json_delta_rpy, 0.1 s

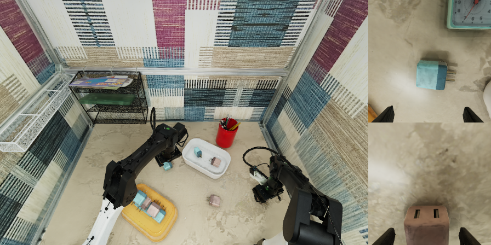R 243 -399 29, -1 0 -100, 37 -93 0, 67. L 404 50 87, 12 10 -99, 53 -85 -2, 74. Camera -44 -18 840, 69 -2 -73, -2 -100 1

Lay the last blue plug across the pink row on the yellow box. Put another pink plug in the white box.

{"right": {"grip": 0.72}, "left": {"position": {"x": 0.9, "y": 0.0, "z": -2.8}, "rotation": {"roll": 0.1, "pitch": 0.1, "yaw": -0.7}}}
